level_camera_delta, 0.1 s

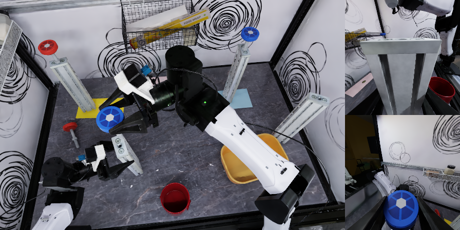R -138 395 219, -88 0 -47, -47 -1 88, 58. L -147 611 221, 93 -4 37, 37 11 -92, 61. Camera 865, -1 87 50, 100 1 0

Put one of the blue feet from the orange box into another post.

R495510499499495501481 L501521498488501499478
